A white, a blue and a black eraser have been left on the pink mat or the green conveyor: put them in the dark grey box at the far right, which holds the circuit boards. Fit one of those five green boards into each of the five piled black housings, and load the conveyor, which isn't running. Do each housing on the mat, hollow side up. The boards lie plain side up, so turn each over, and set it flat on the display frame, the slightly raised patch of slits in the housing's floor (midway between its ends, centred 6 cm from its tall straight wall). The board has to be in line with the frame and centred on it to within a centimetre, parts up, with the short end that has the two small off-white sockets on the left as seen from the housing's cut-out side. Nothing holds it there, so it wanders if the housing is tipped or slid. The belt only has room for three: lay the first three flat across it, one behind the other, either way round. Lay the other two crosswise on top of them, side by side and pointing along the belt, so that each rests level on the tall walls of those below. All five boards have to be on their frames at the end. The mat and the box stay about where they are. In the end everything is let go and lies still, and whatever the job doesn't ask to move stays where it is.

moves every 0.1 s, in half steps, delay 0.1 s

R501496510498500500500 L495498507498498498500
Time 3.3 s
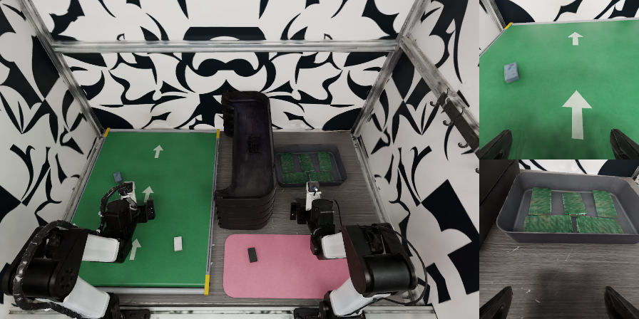C553 R562718370503551586600494501091 L412715370489545589599506509091

R503492522494500501500 L491496511494496497500
R505480550488500500500 L481490527487490494500
R508466576482500500500 L469480542483486490500
R508472563484500500500 L473478538487486492500
R511490555474498501500 L472484530483486490500
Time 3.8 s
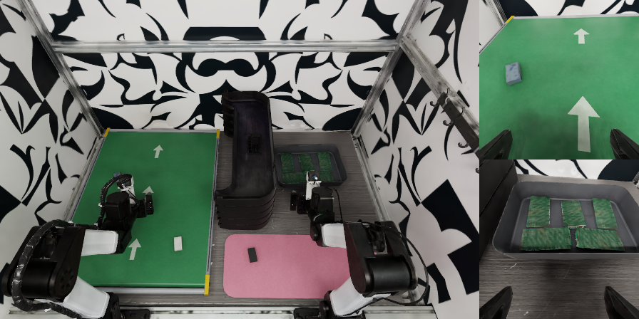C553 R563712379503553585600494500091 L409714375486550585599505513091

R510512547464498501500 L471494522476486489500
R512506561462496501500 L464490529474482487500
R511496571464496501500 L462486535472480488500
R511502569462496501500 L466498529468482486500
R512510563460496501500 L464512521464482487500
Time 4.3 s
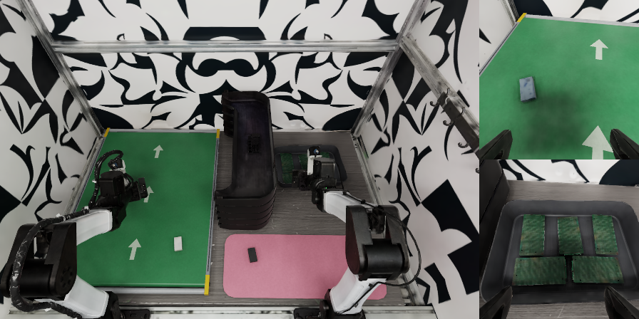C553 R565707395502565576600496501091 L403708384481559578598502522091

R512520561458494502472 L462518515462480485460
R514522559456494502472 L464516515464482485460
R514522559456496502485 L466510515464482485475
R514528557456496502500 L464508515464480485495
R512534547458496502500 L463508513464480485500
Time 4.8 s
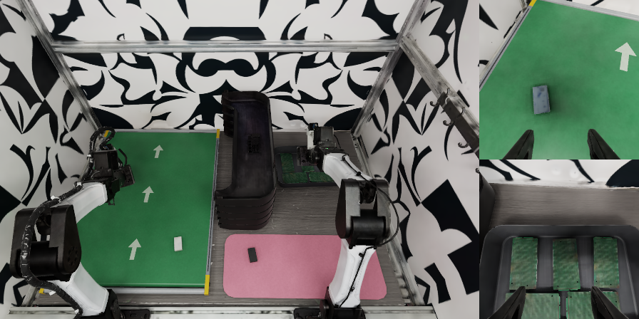C553 R567706415501578563600497502064 L395707391477573564594500533048

R513538535460496503500 L467510506466482484500
R509536507466496503500 L479514493472488488500
R508538497468496502500 L481518492472486488500
R507538495472496502500 L481518496472486488500
R507534507476496501500 L477512507474486489500
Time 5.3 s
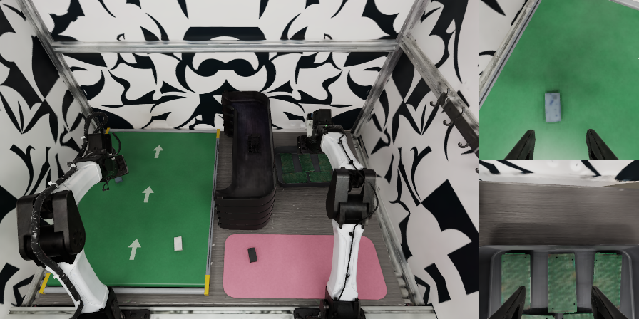C553 R569709424500587550600498503064 L389706395477583550591500542047

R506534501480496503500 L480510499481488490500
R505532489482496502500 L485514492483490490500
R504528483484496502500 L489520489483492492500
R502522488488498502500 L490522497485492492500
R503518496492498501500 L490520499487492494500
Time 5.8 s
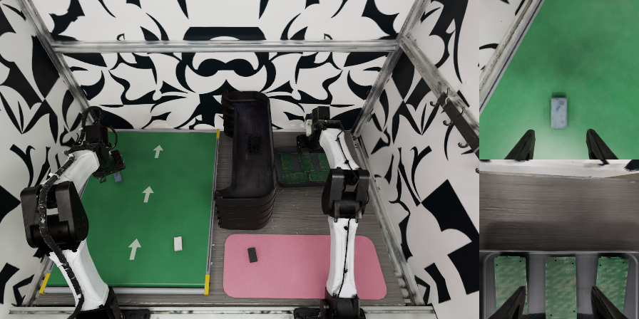C553 R570713426499590543600499504064 L385708397478588541588501547047

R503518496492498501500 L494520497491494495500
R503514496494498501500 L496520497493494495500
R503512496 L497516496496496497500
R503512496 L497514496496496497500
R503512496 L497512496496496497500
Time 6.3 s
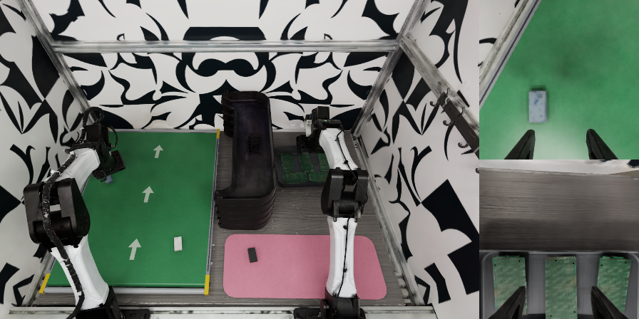C553 R570714426499591542600499504064 L385710397478590538588501548047

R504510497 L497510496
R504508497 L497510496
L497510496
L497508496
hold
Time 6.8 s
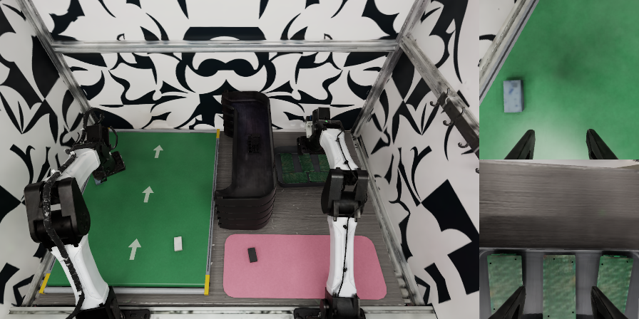C553 R570716425498592540600500505064 L385711397478591536587501549047

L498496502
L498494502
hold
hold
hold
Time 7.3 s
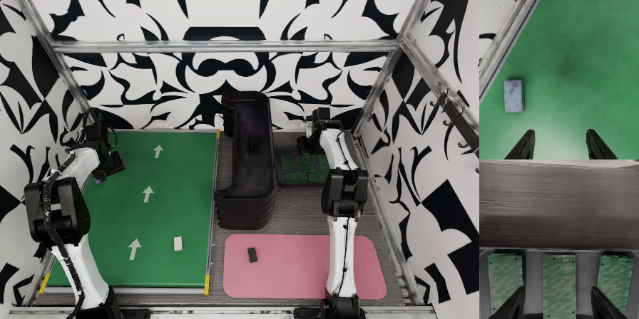C553 R570716425498592540600500505064 L384711397479591536587500550047

R498504502 L494502499
R499510504 L488502498502500502500
R501524506 L469502496505498505500
R501538510498500500500 L455502496509498507500
R501552510 L439502494513498508500
R501562510 L429496493516498512500
R501550510 L431492499518498514500
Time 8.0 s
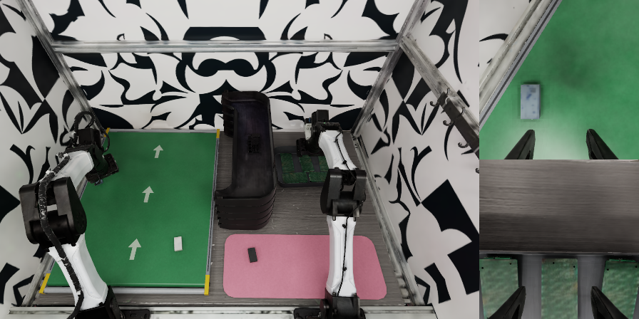C553 R570721426498592538600500505064 L376714395476590536584501554047

R501540508 L440486506520500513500
R503534506 L459492510520504512500
R503530504 L471502512518504512500
R502522502 L485498510513506508500
R502520500 L494502513511506507500
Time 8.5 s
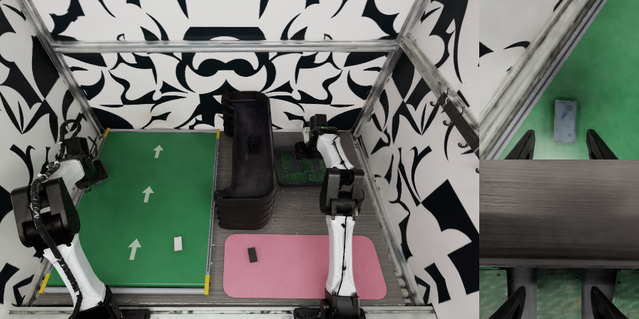C553 R570726427498592539600500505064 L366718393471587540582501557047

R502518498 L498506512511506507500
R502516498 L499516508507504505500
R502514498 L500518502504504503500
R502514498 L501518504503504504500
R502508500 L500522502
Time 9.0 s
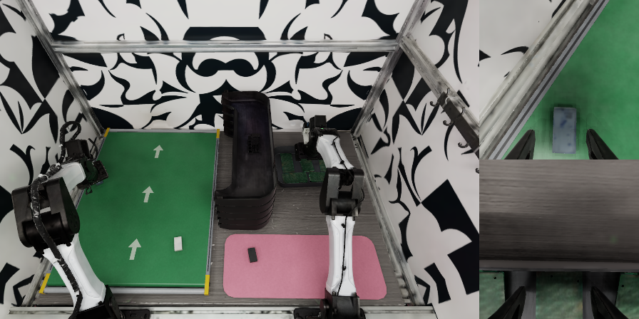C553 R570727427498592539600500505064 L366719395470585544583500556047

R502506500 L502528500
R500504498 L502526498
L502524498
L502520500
L502516500
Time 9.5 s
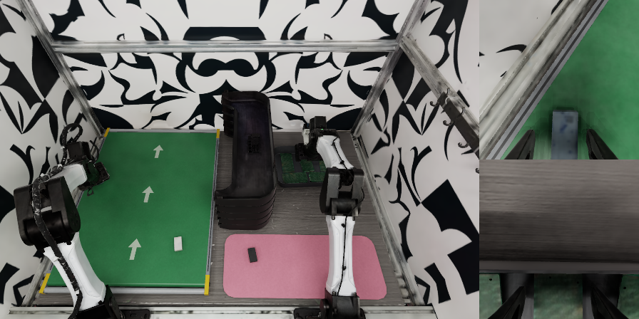C553 R571728427498592539600500505064 L365722395470585544583500556047

L502514500
L502512498
L502512498
L502512498
L502512498
L502510498
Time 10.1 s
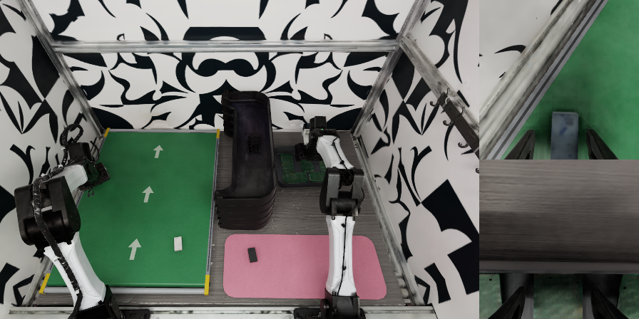C553 R571728427498592539600500505064 L365723395470585544583500556047

L502506500
hold
hold
hold
hold
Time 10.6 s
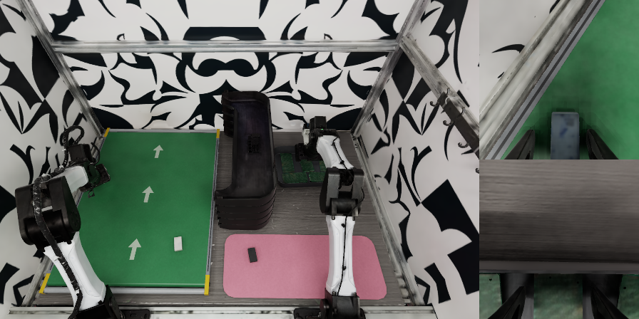C553 R571728427498592539600500505064 L365724395470584545584501555047

R500500500498500500476 L502500498500500500468
R500500500498500500476 L500500498500500500468
R500500500498500500487 L502502498500500500484
R500500500500500500493 L502500498500500500494
R500500500500500500493 L502500498500500498494
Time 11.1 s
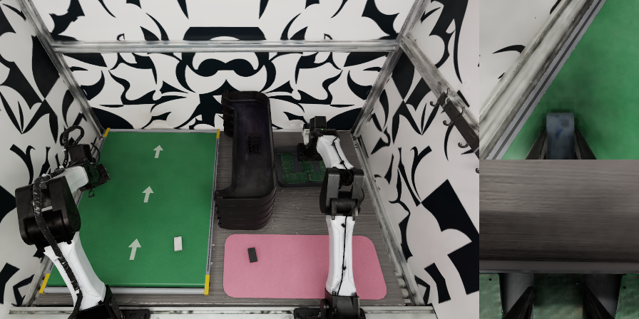C553 R571728427498592539600500505047 L365724395470584545584501555021

R500500500500500500493 L501502496500500498494
R500492500 L502494498500500498504
R500484500 L501488496
R500464498 L505470495
R500442498506500499490 L507452493
R497418494508502503490 L525438478496498499500
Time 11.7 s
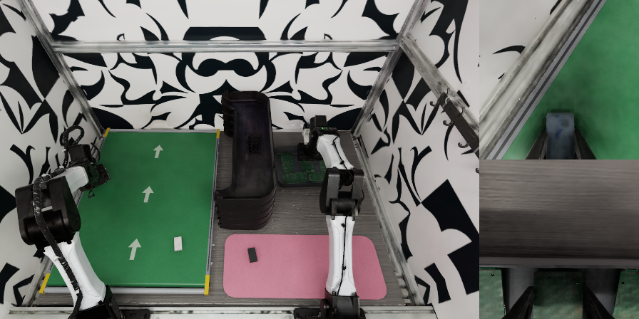C553 R571727426498593537600500505047 L365724395470584545584501555021

R495396491513502504490 L542422470498496498500
R490378485518504512490 L560422464500494500500
R486364486524506515490 L571434456500492500500
R484368488527508519490 L572454448498488500500
R483378490531510522490 L565466443498486500500
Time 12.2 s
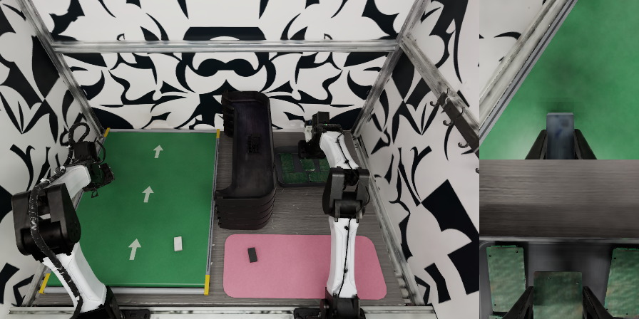C553 R568717422494592538600505505047 L376716389472586542584501554022

R482392486532510526490 L561468441498484500500
R480396483532510528490 L561464443500484502500
R484404498529508522490 L541462462503484504500
R482398500533508522490 L541462460503484504500
R481398494535510524490 L542464454503484504500
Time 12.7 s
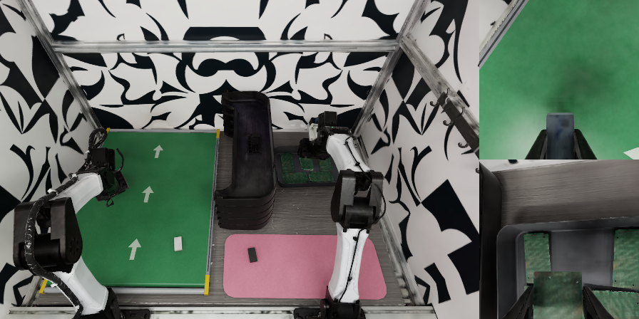C553 R565707416484587546598518501047 L390715378472588537582502557022

R477398477534510528490 L555466442502484502500
R485400490533508522490 L543466456502486502500
R485394494535508524490 L543466458502486502500
R483398490537508523490 L542470454503486504500
R480402474536510527490 L557472440503486504500
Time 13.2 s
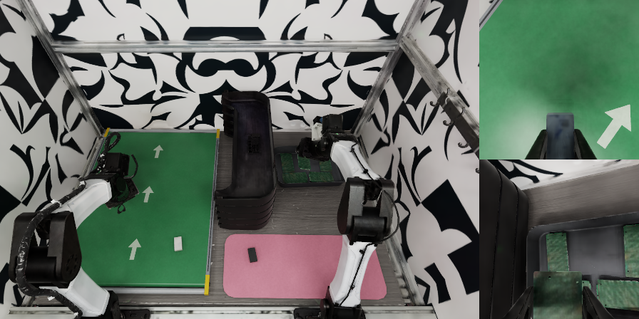C553 R561698410475580555595531498047 L401712370471589535580503559022

R484406484533508522490 L542472452503488504500
R485398490535508522490 L538470455504486503500
R484396488537508523490 L540472452504484503500
R482400474536508526490 L551474441503486504500
R487408480533506522490 L540474452503488504500
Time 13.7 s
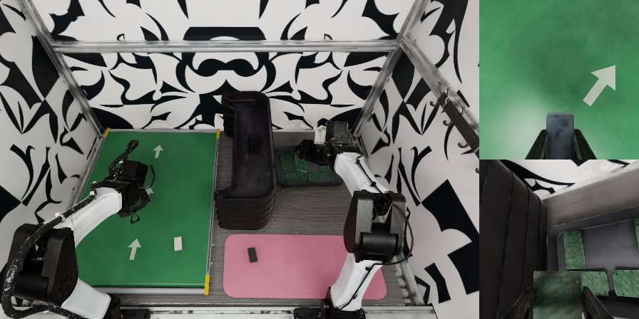C553 R557691404468570564590543497047 L414711361471590534580503560022

R488404483535506522490 L536476451504486503500
R487404480537508523490 L537478447504486503500
R484404468538508525490 L548478439504488503500
R487408476535506522490 L536478453504490503500
R487400478537506521490 L532480453506488503500
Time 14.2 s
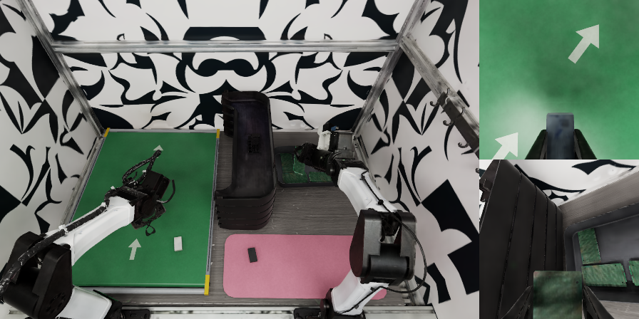C553 R554683397463559572583555498047 L427710351473590534580502560022

R487402476537506523490 L536482451507488505500
R483404462536508527490 L549482443509492505500
R486412472533506522490 L534482455507492505500
R486406470535506522490 L530484456508490503500
R486406468537506523490 L532486455509490505500
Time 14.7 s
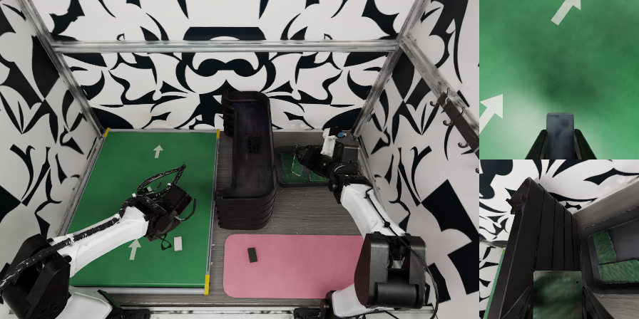C553 R552675391460545580576565501047 L439710343474590536581500559022

R484408454538506525490 L548488449511494505500
R487414465535504522490 L533488459509494505500
R485410464537504521490 L532492466509492505500
R483410460537504523490 L538494465507492507500
R479412446538504525490 L553494461509496507500
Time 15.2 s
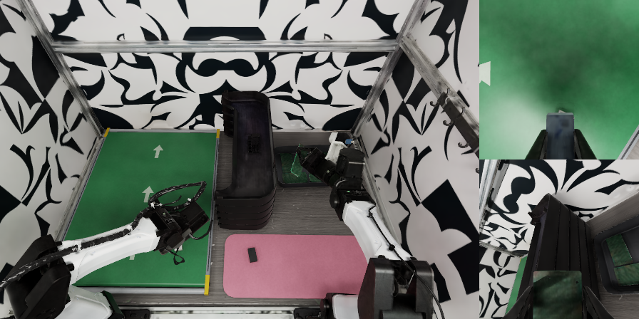C553 R551667385459531586567574505047 L450711334476589539582497558022

R482414458535502522490 L543486472509496505500
R486410457537504521490 L543480478510494503500
R490412455535506524490 L550480479510494503500
R488416443536506526490 L563484473511498505500
R492420455535506522490 L547486478511498505500
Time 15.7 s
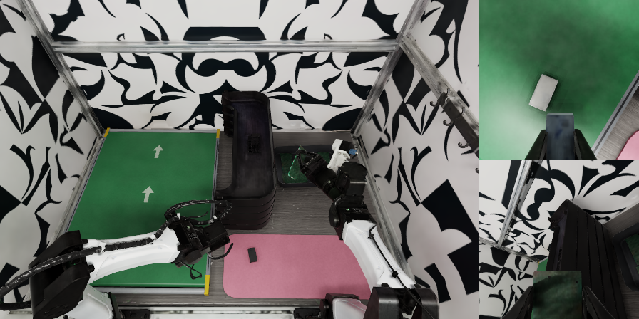C553 R547660376457516589556582513047 L463713327477589540583497555022

R496418454535506522490 L546484482511496507500
R498420452535506524490 L548484483509496507500
R496420442538508525490 L566484479509500509500
R497424450535506522490 L548484483509500507500
R501422449535506524490 L544484484509498509500
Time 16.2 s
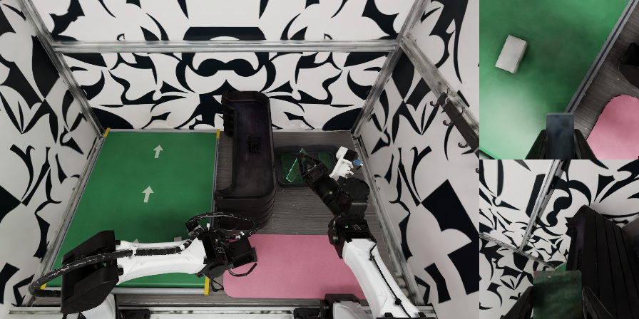C553 R545653368457500590546586522047 L477715321479588542585495552022

R505422447536508526490 L547486486508498511500
R504424437536506527490 L564488481508500511500
R505428445533506524490 L547488486508500511500
R509428444534506526490 L538496485508500513500
R509434446532506526490 L533502488508498513500
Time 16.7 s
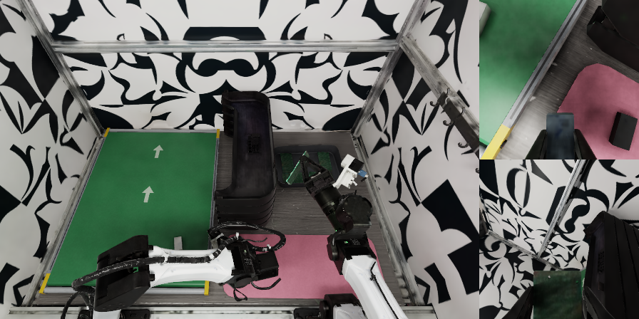C553 R544645361459484590536588531047 L492716317479587544586496550022

R509440444529506524490 L537506487508500513500
R510442452529506520490 L527512488508500513500
R511448460526506517490 L511512494508498511500
R512458466522504515490 L502510500508498511500
R510464470518504512490 L498504502507498509500
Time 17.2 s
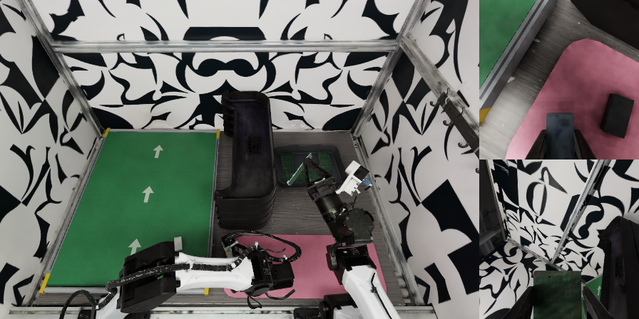C553 R544640356462473589528588539047 L499722314476587544587499549022

R508466471517504510490 L501502504507500507500
R509468475517504508490 L501500504509500505500
R507472477515504506490 L503500504508500503500
R507474479515504506490 L501504504509500505500
R507474479515504506490 L497502504507500505500
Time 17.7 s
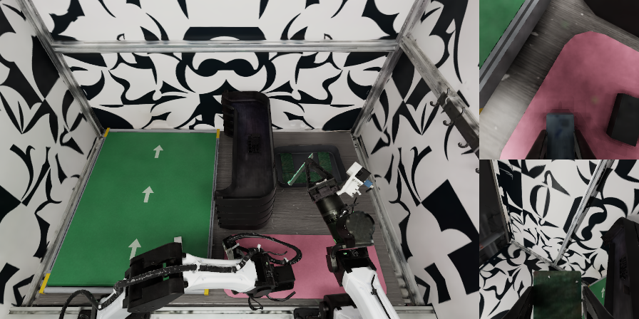C553 R545639354463470588526588540047 L500726314475586544587500550022

R506476481513502504490 L495502505507500507500
R504482487508502503490 L493502505507500505500
R501490494 L491500505507500507500
L488498504507500507500
R500504502 L488496504507500509500
